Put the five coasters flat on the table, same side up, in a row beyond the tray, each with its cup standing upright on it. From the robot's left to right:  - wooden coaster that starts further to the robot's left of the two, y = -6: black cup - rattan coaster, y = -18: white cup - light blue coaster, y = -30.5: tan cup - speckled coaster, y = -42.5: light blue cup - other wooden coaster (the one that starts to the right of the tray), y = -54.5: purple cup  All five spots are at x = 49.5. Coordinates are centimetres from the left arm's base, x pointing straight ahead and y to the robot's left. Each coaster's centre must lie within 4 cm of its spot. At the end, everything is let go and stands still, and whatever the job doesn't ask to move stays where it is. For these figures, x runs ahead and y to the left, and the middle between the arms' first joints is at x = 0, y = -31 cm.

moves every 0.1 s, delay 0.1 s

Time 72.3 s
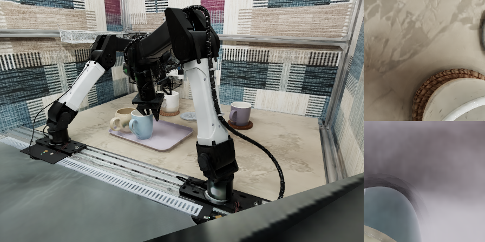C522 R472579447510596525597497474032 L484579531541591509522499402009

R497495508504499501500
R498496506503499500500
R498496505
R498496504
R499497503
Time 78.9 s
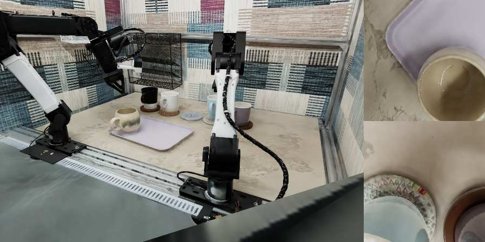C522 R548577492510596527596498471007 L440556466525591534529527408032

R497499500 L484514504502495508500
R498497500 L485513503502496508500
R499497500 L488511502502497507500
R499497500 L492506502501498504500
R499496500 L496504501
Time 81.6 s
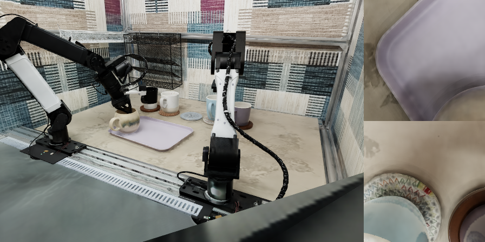C522 R547577492509596527596500471007 L444581476532586539530530410012

hold
hold
hold
L500497501501499500488
L501495502501499499488
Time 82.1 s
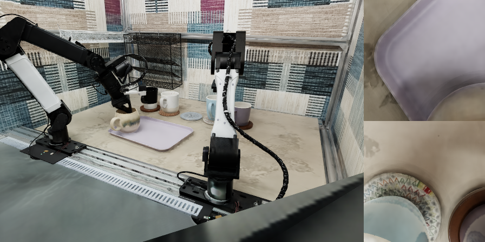C522 R547577491508596527596500471007 L444581476531586540530531410009

L503485502501499498492
L504474503502500497492
L502469502501500499492
L501464501501500499492
L505465503502499497492
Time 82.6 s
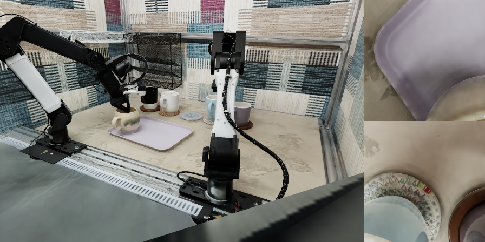C522 R547577491508596527596500471007 L442579475528588538528530409009

L506472503503499496492
L505479503502499496492
L506481504503499496492
L508480504503499495492
L509479505504499494492
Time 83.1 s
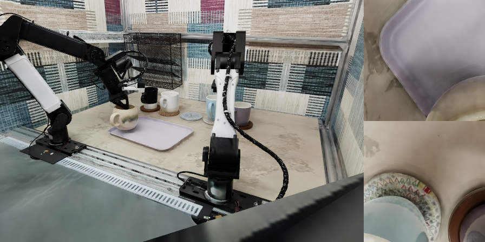C522 R547577491508596527596500471007 L441577475526589537528530409009

L509481505504499494492
L506486504503499495492
L503493503501499497492
L502498501
L502500500
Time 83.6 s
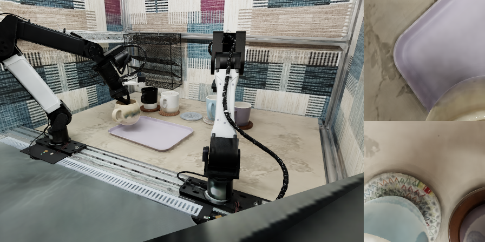C522 R547577491508596527596500471007 L443572476530587540530531410009

L502500500
hold
hold
L502500500
L502500500
L502500500
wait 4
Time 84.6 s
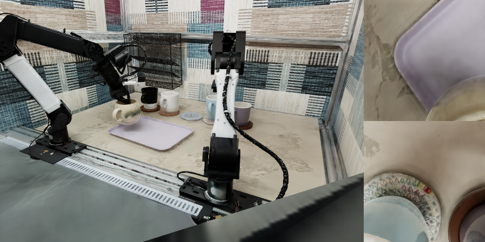C522 R547577491508596527596500471007 L443572476531586540531531410009

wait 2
R500500500500500500514 L512500506
R500500500500500500513 L524500511
R501496502501500499524 L542500520
R501495502501500499513 L555498525
R500483501501500499507 L564496528
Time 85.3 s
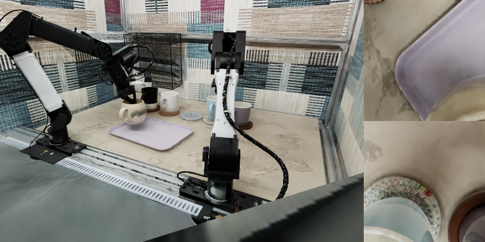C522 R548575493509595530596500471032 L453573481529588539530530410009

R500471498501500500500 L567495530502499498492
R499462493503500499500 L566495531502498498492
R498463487503500499500 L564497530
R500476478501500499500 L560498531
R503482476502501498500 L558500531
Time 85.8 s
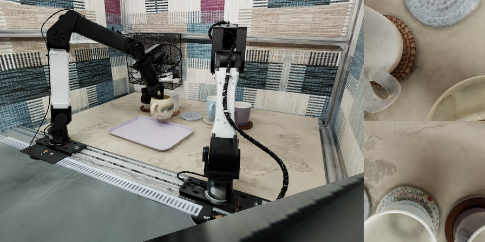C522 R548556493511591540596501471032 L483572495532586540532530410009

R509492468502501498507 L552501535500499503492
R516498464502502498507 L546502538500499504492
R523507457501503498510 L537504542499498505492
R531513451500504499506 L531504543499499506492
R533519446498504499520 L516512536498499507492
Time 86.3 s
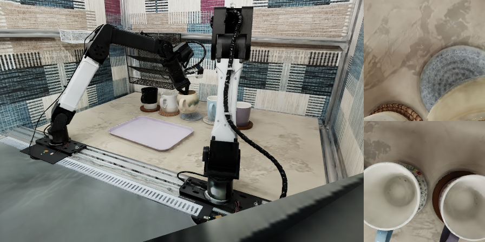C522 R551550476514589543595500469044 L509571511535584542535530411009

R531522445498504500517 L505519526498500508492
R528524447497503500509 L493523508497502509492
R526525447496502501500 L490521498497503508492
R524529454495501502500 L491517495497502506492
R522534458493500503500 L492515496498502505492
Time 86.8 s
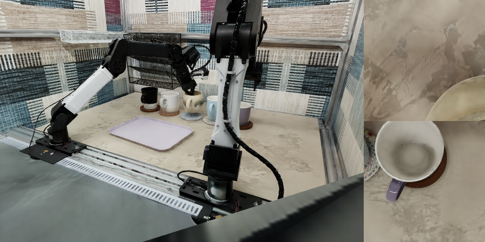C522 R563553452518590541593499462060 L512576519531585542535531412009

R513531474494499504500 L493514496499502504492
R505526487495498503500 L493515496499502504492
R500519497496498503500 L494512497499502503492
R499517498497498503500 L496504498
R499517497496499503500 L497499499
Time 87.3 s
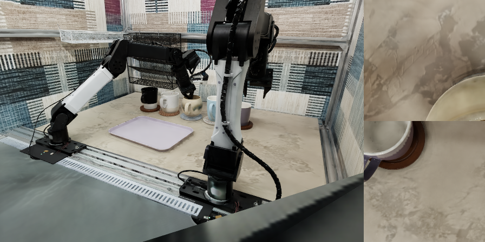C522 R566557446517591539592498462060 L511580519529586541535530411009

R499517497496499503500 L497500498
R499516497496500503500 L495500498
R500514498497500502500 L495501497500502503492
R501511499 L495499498
R502508500 L496497498
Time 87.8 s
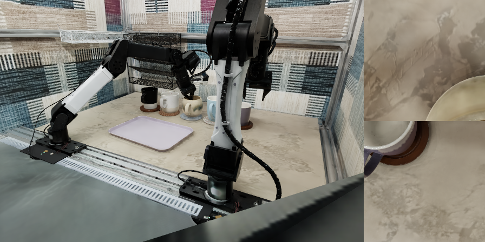C522 R565559446515591537593499463060 L511580519530586541534531411009

R502505500 L496498498
R501502500 L496498498
L496498498
L496498498
L496498498
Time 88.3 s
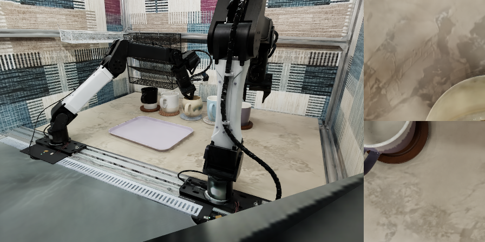C522 R566561446515592536593500463060 L511580519530586541533531411009

L497498499
L498498499
L500498500
L500498500
L500497501
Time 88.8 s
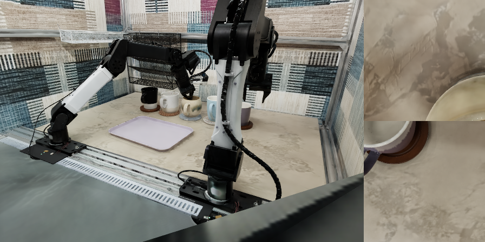C522 R566561446515592536593500463060 L510581518529587540532531410009

L500497501
L501497501
L501498501
L501497501
L501497501
L501498501
L501498501500499499514
L501498501500499499512
L501498501500499499510
L501504501
L501511500
L500513500
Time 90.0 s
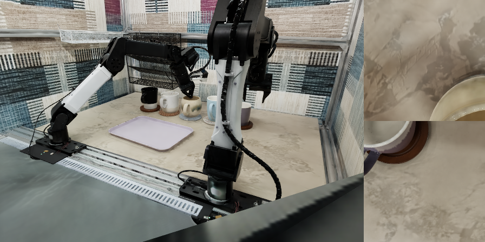C522 R566561446515592536593500463060 L510577518531586541533531411020

L501507500500500501512
L501502501500500500512
L501489499501501498507
L501475497502501496500
L501457496504503492500
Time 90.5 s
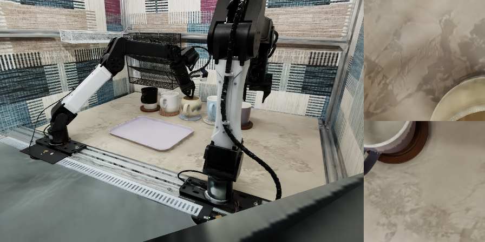C522 R566561446515592536593500463060 L510576518531586541533531411031

L500438497505504488500
L483434497504502488500
L469443495501500490500
L444473495496496495508
L428497497492493499508
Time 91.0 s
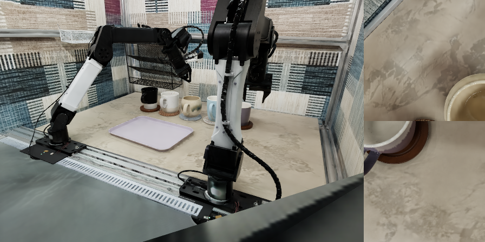C522 R566561446515592536593500463060 L503552517543578546539530413035

L420514497489490501509
L421516497488490500505
L424514495488490499508
L424513493488490498505
L424513492487491498515
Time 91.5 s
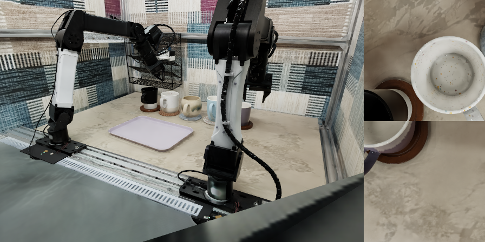C522 R566561446515592536593499463060 L468554518533584542553520418048

L423515490486491499513
L422518488485492499507
L421521485484493500500
L428525483483496501500
L436527483482498501500
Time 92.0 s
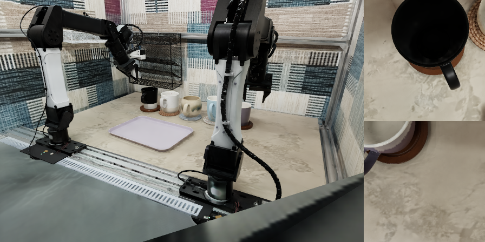C522 R566561446515592536593499463060 L434554520528588539570509429060

L463525482485502501500
L485523481488505500500
L500518481491507500500
L504516483492507500500
L503514484493506500500
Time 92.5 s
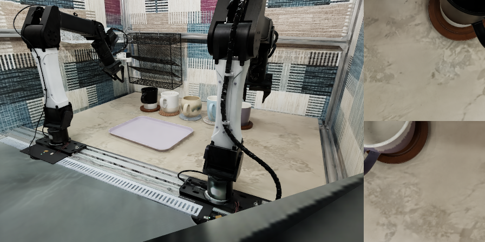C522 R566561446515592536593499463060 L424557519527590534572504431060

L503514485493505500500
L502513487494504500500
L502508492496503500500
L502504496
L502502499
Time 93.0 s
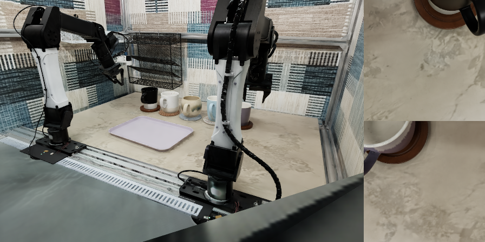C522 R566561446515592536593499463060 L424560515528592527569500428060

hold
hold
hold
hold
hold
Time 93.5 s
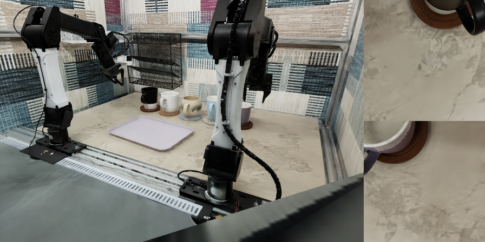C522 R566561446515592536593499463060 L424560515529592527569500427060

hold
hold
hold
hold
hold
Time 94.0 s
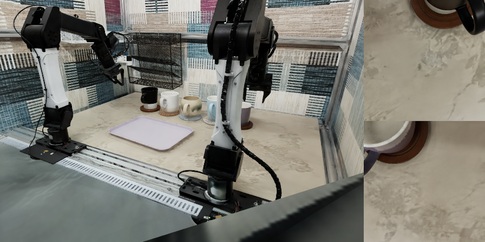C522 R566561446515592536593499463060 L424560515529592527569500427060

hold
hold
hold
hold
hold
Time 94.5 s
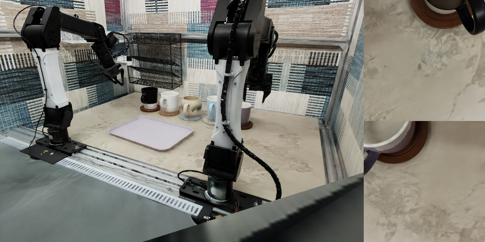C522 R566561446515592536593499463060 L424560515529592527569500427060

done
